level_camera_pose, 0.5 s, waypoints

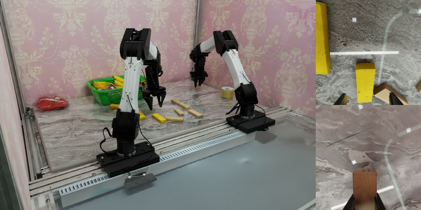R 254 448 1526, -2 98 21, 99 -1 12, 24. L -13 431 1118, 11 99 -4, 84 -7 53, 49. Camera 492, 0 36 93, 100 1 0
R563612631498598521599499512024 L497608529511599496584493553049

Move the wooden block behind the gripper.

R549605593504596526599500486012 L471605545470590532555489583049
